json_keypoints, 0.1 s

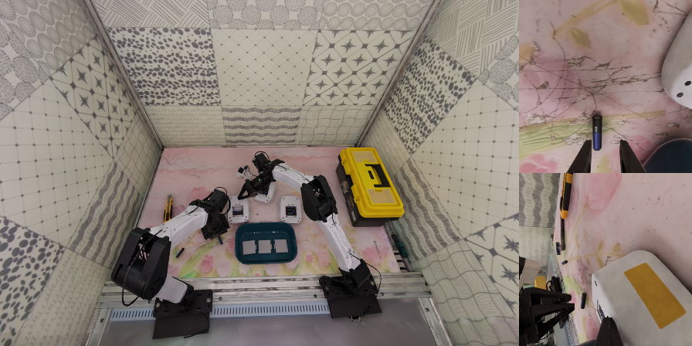R 391 87 64, -28 79 -55, 36 -44 -82, 0. L 236 183 49, 9 -6 -99, 36 -93 9, 25. Camera -110 63 902, 60 -7 -80, -9 -100 2
{"right": {"points": [424.5, -7.7, 129.5, 387.3, 91.5, 72.1, 394.6, 82.7, 55.7]}, "left": {"points": [225.2, 190.1, 167.9, 244.7, 162.4, 50.6, 228.2, 204.6, 46.7]}}

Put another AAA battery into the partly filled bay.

{"right": {"points": [424.4, -9.2, 123.2, 388.1, 88.8, 63.3, 395.3, 79.5, 47.1]}, "left": {"points": [227.3, 188.2, 161.3, 244.9, 161.0, 43.6, 228.8, 203.7, 40.2]}}
